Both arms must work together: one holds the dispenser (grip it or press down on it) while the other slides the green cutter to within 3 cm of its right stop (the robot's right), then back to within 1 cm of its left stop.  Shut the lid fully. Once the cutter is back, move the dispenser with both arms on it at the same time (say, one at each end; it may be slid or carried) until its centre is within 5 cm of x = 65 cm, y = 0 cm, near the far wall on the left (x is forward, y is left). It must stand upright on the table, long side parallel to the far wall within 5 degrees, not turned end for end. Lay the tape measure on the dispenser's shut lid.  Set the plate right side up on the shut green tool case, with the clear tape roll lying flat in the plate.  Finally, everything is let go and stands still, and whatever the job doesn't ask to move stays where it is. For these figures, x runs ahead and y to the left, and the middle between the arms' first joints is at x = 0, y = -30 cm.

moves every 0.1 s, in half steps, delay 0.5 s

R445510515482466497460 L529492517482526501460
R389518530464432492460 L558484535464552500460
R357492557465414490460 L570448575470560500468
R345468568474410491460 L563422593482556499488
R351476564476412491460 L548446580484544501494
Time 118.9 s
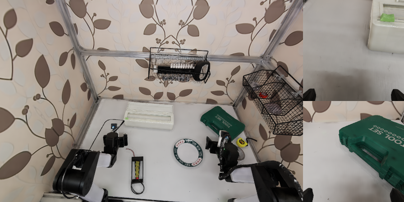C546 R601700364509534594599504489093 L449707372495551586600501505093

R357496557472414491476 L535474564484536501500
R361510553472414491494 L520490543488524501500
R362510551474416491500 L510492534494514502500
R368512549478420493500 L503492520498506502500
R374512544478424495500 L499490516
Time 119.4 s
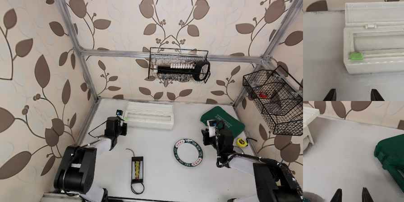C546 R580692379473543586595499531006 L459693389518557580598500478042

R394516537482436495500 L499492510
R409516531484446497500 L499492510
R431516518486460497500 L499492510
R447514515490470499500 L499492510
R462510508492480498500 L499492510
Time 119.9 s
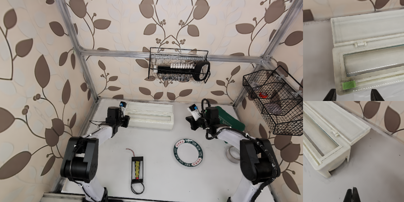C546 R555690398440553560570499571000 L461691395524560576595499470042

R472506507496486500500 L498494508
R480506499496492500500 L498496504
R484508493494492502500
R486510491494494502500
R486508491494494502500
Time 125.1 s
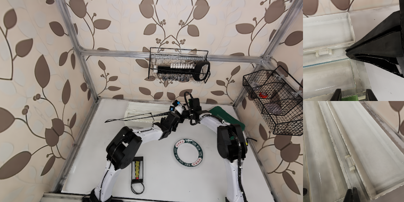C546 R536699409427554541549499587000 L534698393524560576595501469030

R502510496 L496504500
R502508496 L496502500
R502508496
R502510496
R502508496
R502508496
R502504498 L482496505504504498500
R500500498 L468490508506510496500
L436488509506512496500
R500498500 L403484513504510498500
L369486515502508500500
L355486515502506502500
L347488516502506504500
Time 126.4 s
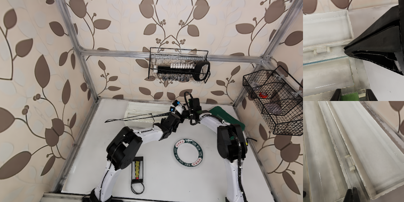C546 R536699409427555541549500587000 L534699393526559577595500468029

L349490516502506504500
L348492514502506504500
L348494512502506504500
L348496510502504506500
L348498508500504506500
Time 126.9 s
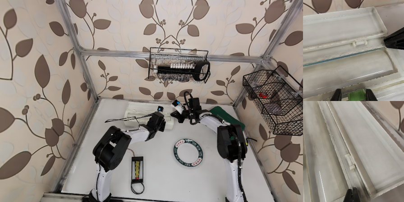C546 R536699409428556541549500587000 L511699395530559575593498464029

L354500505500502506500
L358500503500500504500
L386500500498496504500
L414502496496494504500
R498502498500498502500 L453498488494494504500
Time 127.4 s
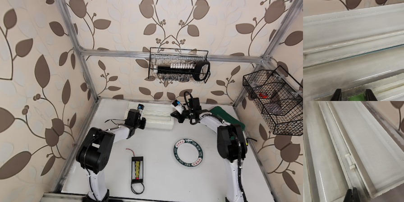C546 R536699409428556541549500587000 L482699398531559575593498464029

R498506494496498500500 L477494483492494504500
R505482488 L493478478492496504513
R513460481 L499460476492498504513
R517446487500498502500 L501448484498498504507
R520434495506498502500 L502436496508500502500
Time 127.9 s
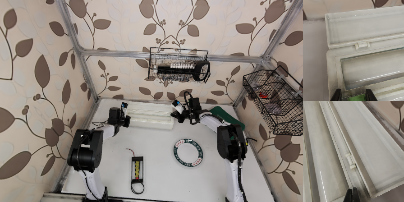C546 R536699409428556541549501587000 L461699401527559576595497468029

R514434503510498503500 L504436504512502499500
R506432510516498503500 L504442508514502499500
R503432512518498505500 L504448508512502499500
R503432514520498505500 L504452508512502499500
R503432514520498505500 L504452508512502499500
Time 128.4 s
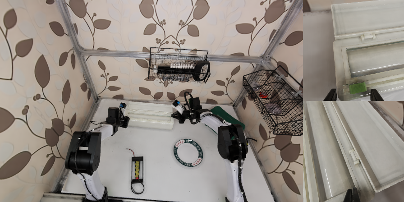C546 R538700406428559537549506587000 L459698398524564573596498471041

R503432514520498505500 L504450510514502499500
R501436516520498505500 L504454510512502499500
R497438518522498505500 L504468508508502500500
R493446516520498505500 L502488504
R491460514516498505500
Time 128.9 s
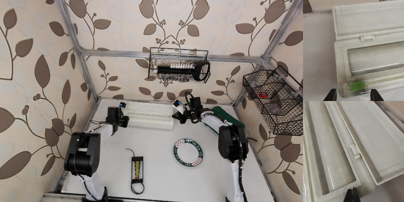C546 R539700405429561535549508587000 L459696397524564573596498471041

R493478512510498503500 L502506498
R492492506 L502506498
R494498502 L502506498
R496502500 L500506498
R498506500 L500506498
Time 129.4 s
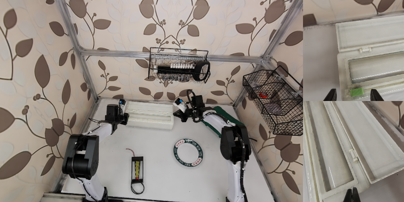C546 R540693407428558539550503587000 L460690399524560577596500470041

R498506500 L502506498
R498508500 L500506498
R500508498 L500506498
R500510498 L500506498
R500510498 L500506498
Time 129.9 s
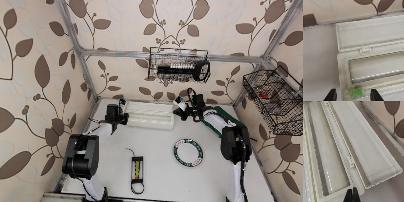C546 R539691408427556540549501587000 L460690399524560577595500470041

R500510498 L500506498
R515500477485514515528 L501512510506540492460
R528490455471528529528 L501518524511582483460
R540490426462536536518 L480526547515594477481
R550470423464540538500 L465524562521590473500
R550458427470540536500 L483524559525584471500
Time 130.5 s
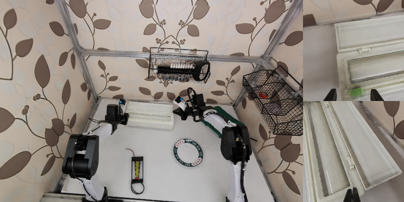C546 R539690408427555541549500587000 L460690399525559577595500470041

R548466425468540536500 L499526556526580469500
R546482422466538534500 L509542560526570469500
R546494420464538534500 L509556564525560471500
R546500420462538534500 L519558563519542477500
R548502417464538534500 L527554565515528481500
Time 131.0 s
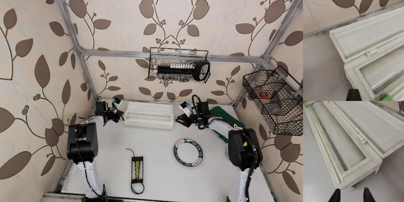C546 R547694393427554541562528573027 L451696411561550562574494433000

R546504418464536532500 L553534551507514488500
R546508418464536532500 L570518547504506492500
R546512418464534532500 L581508526496504494500
R546520414462534532500 L575506516492504496500
R544524412461534530500 L540488508490500497500
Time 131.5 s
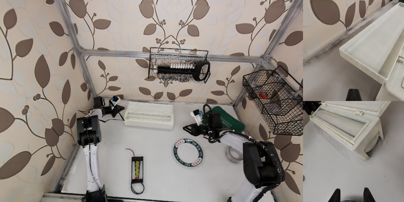C546 R556695375427551546569556547027 L451707429583531546549499413000

R541528410461532530500 L518468503488500497500
R540532410461532530500 L510436497492502498500
R539538408459530530500 L510404494498502498500
R535542408461528528500 L507380474506504500500
R533544406461526526500 L506358458514504499500
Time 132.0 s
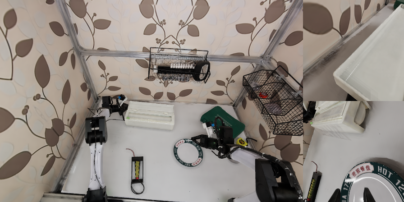C546 R566699357429550550564576515027 L464707434586528542544499410000

R528542414467522524500 L501364432518504501500
R524540423469520522500 L498384416520504501500
R517534437475516517500 L485434411516496505500
R513528447481512513500 L478474415512488507500
R506520462486508509500 L460514426505466516540
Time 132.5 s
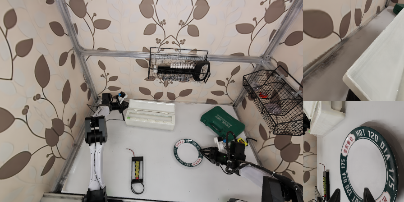C546 R576706341432549554550585486027 L464697432585530542546495411000

R502518470490506504500 L443534441501446524540
R497514478494502502500 L442542455495432526540
R495512482 L444540465493424524540
R495510484 L457540476491428518540
R495510484 L471544481489432513526
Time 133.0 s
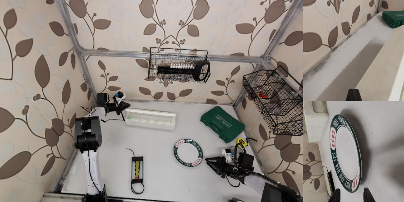C546 R582710332435550557539586468027 L464687412583531546548500412014

R495510484 L490538491492448508510
R495510484 L496532492492460504500
R495508486 L496516498498474502500
R496504492 L500504498500486502500
R498502496 L498494502504492500500
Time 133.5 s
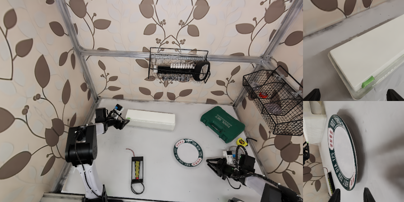C546 R582711331435550557539586467027 L457700398556549567577500436088

L498490502504494500500
L496488504504494500500
L496488504504494500500
L498488504
L498486502
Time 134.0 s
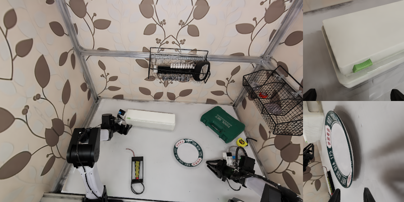C546 R582712329435551556538586466027 L459708395545555570584498447091

L498488502
L498488502
L498494502
L500500500
hold
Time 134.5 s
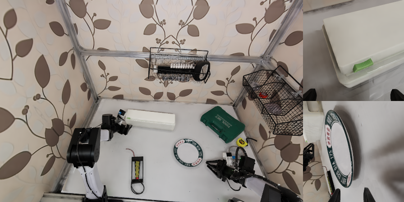C546 R581712329435551556538586466027 L459707395544555571585499448091

hold
R501504526506506498500
R503508550510510496500
R495514552508510498500
R489512551506508496500
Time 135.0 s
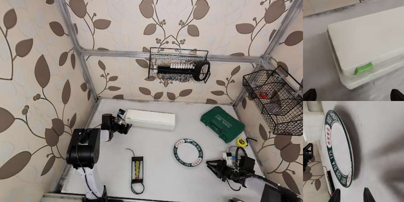C546 R581712329435551556538586466027 L459706396543554572586499449091

R486504547504510496500
R482500545504510496500
R480498541504508496500
R480500537502506498500
R485500527502504496500
R489502521502502496500
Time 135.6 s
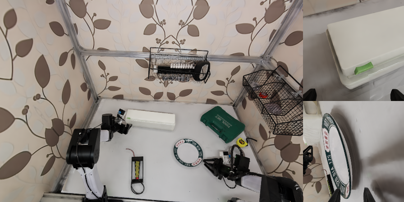C546 R578716333434550557536587466027 L459706395543554572586499449091

R495498516502502496472
R499500514502502496472
R503498514502504496491
R501496512
R500500506498502498500
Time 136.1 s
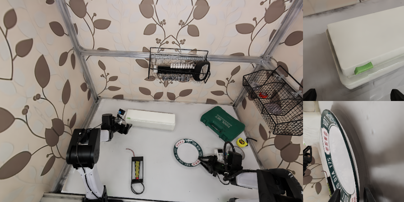C546 R573716336434550555536586465027 L459706395543554572586499449091

R500504500494502498500
R498492494488502499498
R497480488484502501498
R498456492488502499498
R498434502496502498498
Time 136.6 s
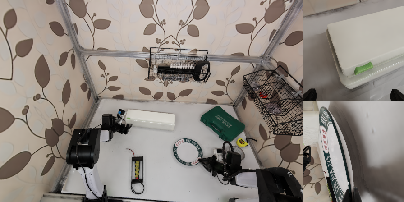C546 R572717336434551555537586464002 L459706395543554572586499449091

R501426522508502498498
R504430532516500497498
R501458526512500497498
R501472520510500497498
R501476518510500497498
R501474520510500497498
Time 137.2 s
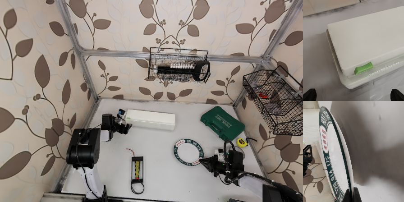C546 R572709335434553554537584461002 L459706395543554572586499449091

R501474520512500497498
R501472522512500497498
R501474520512500497498
R501480518510500497498
R501490510
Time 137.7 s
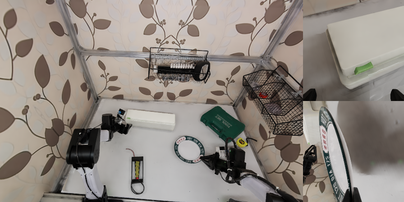C546 R573707335434553553537584461002 L459706395543554572586499449091

R500496506
R500498504
hold
hold
hold
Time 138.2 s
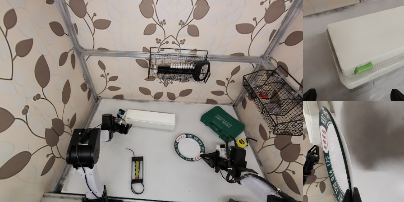C546 R573704338435551556538586465002 L459706395543554572586499449091

hold
hold
R538488530496520500498
R577472560496538500498
R611462589498552500498
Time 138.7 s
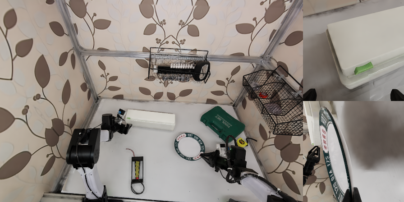C546 R573704338435551556538586466002 L459706395543554572586499449091

R627464600500560500498
R627476596500560500498
R627482594500560502498
R631486596502560500498
R633490595502562500498
R631494592502562500498
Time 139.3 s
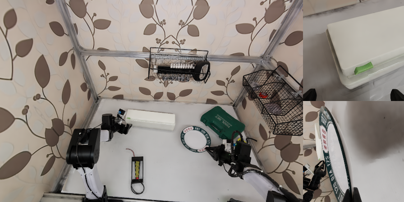C546 R586698350448550569530586460002 L459706395543554572586499449091

R631498588502560500498
R622498580502556500498
R614500572502552498498
R597496561502544498498
R585496552504538498498
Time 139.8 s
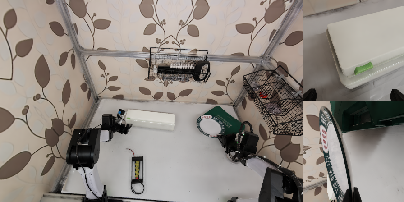C546 R607697368475552582514586450002 L459706395543554572586499449091

R568498541506528496498
R556504533506522496498
R541518520504514496498
R531528512504510496498
R524530505502506496498
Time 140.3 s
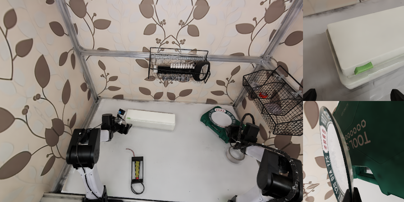C546 R624697382496552585500585448002 L459706395543554572586499449091

R522530499500506498498
R520526495500506498498
R520522491498506498498
R517520489498506498524
R517520489496506498524
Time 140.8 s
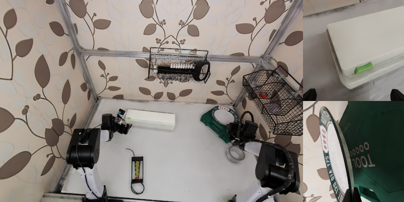C546 R627700387501551586497586449002 L459706395543554572586499449091

R517522487496506498517
R515526485494506500500
R515526485494506500500
R513528485492506500500
R507524490494504500500
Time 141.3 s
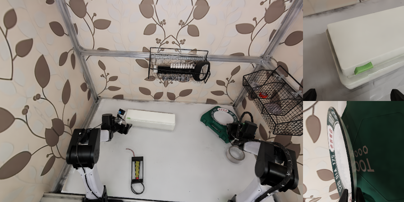C546 R628700388501549587498587451025 L459706395543554572586499449091

R504518494
R502510496
R502508496
R500506498
R500504498
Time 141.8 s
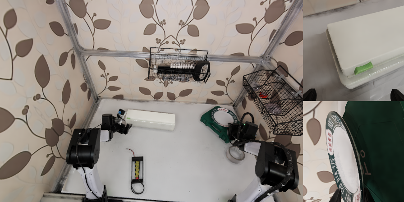C546 R630702387503550586497586450026 L459706395543554572586499449091

R498504498
hold
hold
hold
hold
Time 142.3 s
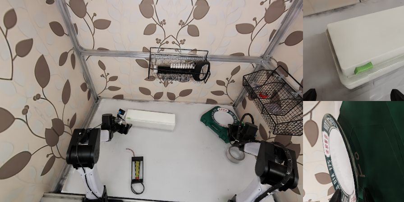C546 R630703386504551586496586449026 L459706395543554572586499449091

R495498480498498500500
R492496458498496500500
R495488440498498498500
R498480430496498494500
R505474438495500480500
R509470445494498468500
R508470456489496448510
R512472457485496433510
R504480460480490427505
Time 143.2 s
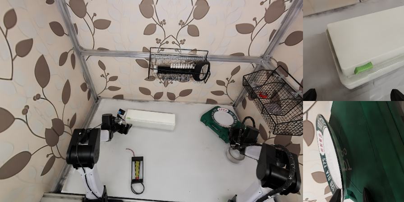C546 R630704378505553584497585447025 L459706395543554572586499449091

R494488458474486425500
R484500457468478428500
R480506453462474430500
R475514449457470436500
R469520445453466440500
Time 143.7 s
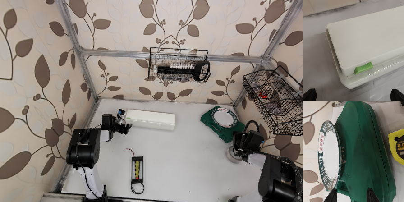C546 R633700368520554582522579442035 L459706395543554572586499449091

R465524440447460449500
R463528436442458455500
R465522436440458463500
R465516440440458469500
R472500453449462477500
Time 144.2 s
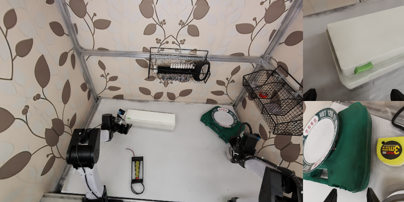C546 R629701360530560574560548436035 L459706395543554572586499449091

R476488465457468482500
R483482477469476488500
R485480483478482491500
R490478495488488495500
R492474504496494496500
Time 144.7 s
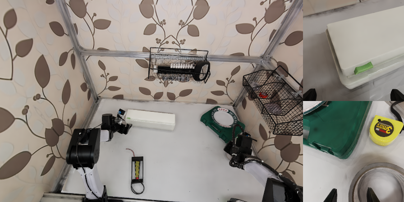C546 R623706350528577558582511444035 L459706395543554572586499449091

R494474508
R494478506
R494482504
R494482504
R494482506
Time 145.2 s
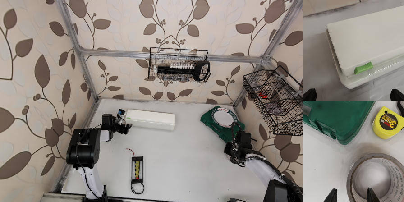C546 R622705347527583550588499453035 L459706395543554572586499449091

R494482506
R494484506
R496488502
R498492500
R500494500
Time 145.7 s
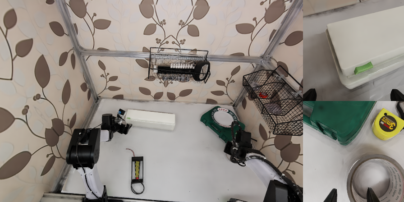C546 R621704348527583549588499453035 L459706395543554572586499449091

hold
hold
hold
R507508520508500500500
R514518539514498499500
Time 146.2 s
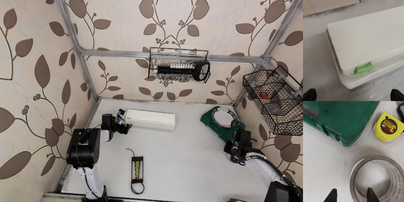C546 R621702348527582550589499454035 L459706395543554572586499449091

R514536537512498499500
R511554525506498500500
R506562508
R506560502498500502500
R504552496
R504546492496500502500
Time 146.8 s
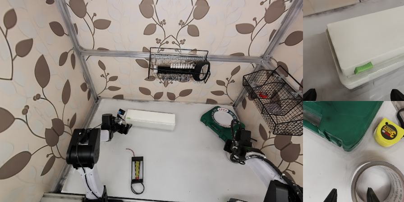C546 R622703352528580554589500454035 L459706395543554572586499449091

R501536488494498502500
R501528488494498502500
R503524490494500502464
R503522490496500502464
R501522488494498502487
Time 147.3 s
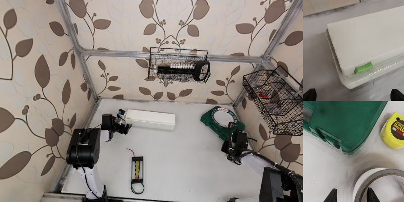C546 R622711353528580553589500454035 L459706395543554572586499449091

R501524486494498502489
R499522480490498503489
R495522474486498505489
R494508470484500505490
R492494464482500505490
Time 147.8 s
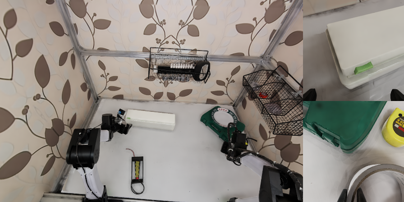C546 R622712353528581552589500454011 L459706395543554572586499449091

R494470468484500505490
R497448480490500503490
R502438500502500500490
R505438516510500499490
R503462512508500500490
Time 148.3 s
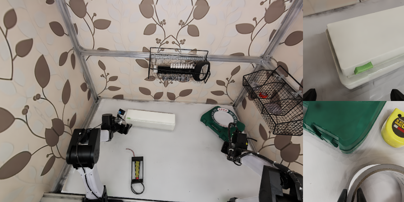C546 R622712352527582551589499454011 L459706395543554572586499449091

R502478506
R502484504
R502482506
R502482506
R502482506
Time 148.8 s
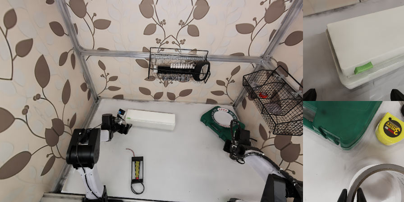C546 R622704351527583550589499454011 L459706395543554572586499449091

R502482508
R502484506
R500492504
hold
hold
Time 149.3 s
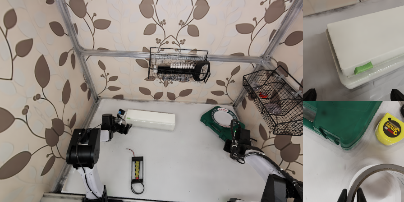C546 R622704351526583549589499454011 L459706395543554572586499449091

hold
R493474522492502500490
R486448545486506503490
R487430595490504501490
R486440619492502500490
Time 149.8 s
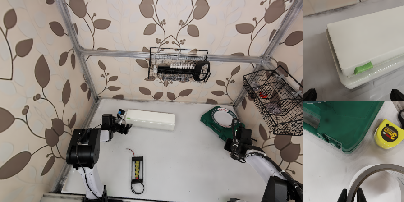C546 R622702352526582551589500454011 L459706395543554572586499449091

R492476627490502499490
R498498628488502499490
R504514626488502499490
R506520624490502499490
R508528610492502498490
R505534596492502498490
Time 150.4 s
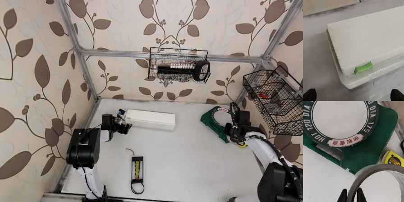C546 R621686373526581552589501455011 L459706395543554572586499449091

R502538576494502498490
R501538568
R501542550498502498490
R500546542500502498490
R497556522
